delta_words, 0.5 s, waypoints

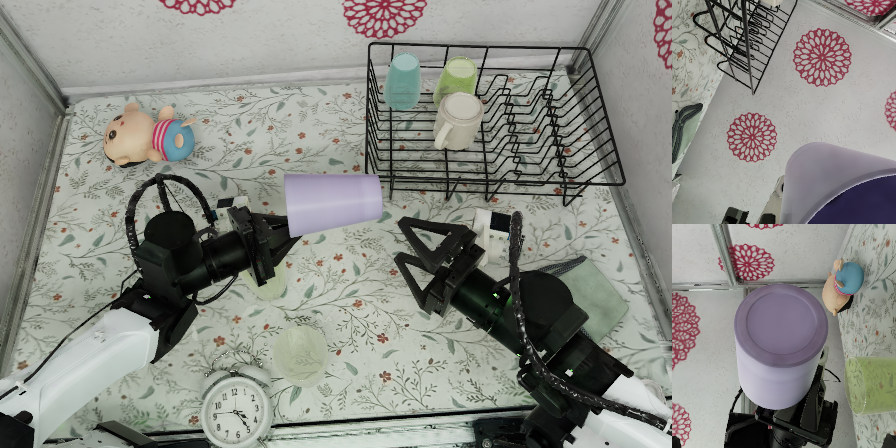R 81 582 275, -74 6 67, 4 100 -5, 93. L -66 622 328, 86 14 49, -8 -91 40, 6. Camera 835, -2 88 47, 100 2 0

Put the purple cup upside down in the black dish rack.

R right 1 up 14 near 1 tipaway 2 tipleft 2 open 1 L right 1 up 13 near 3 tipaway 3 cw 1 tipright 2 close 6
